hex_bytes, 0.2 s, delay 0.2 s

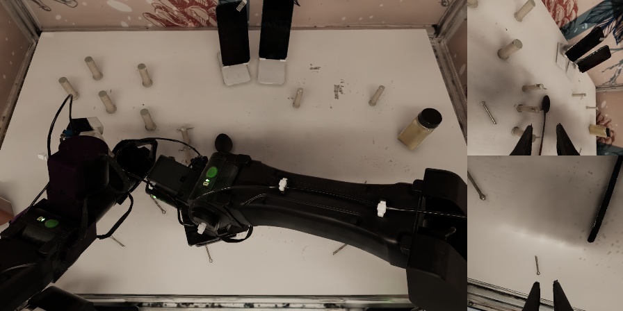R -43 626 156, -10 99 4, 96 9 27, 15. L -163 556 291, 30 52 80, 61 -75 26, 24. Camera 700, -1 90 44, 100 1 0

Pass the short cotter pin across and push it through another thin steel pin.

7FC81485D80A80980FD6C8017FE8007FA7F7807BA3
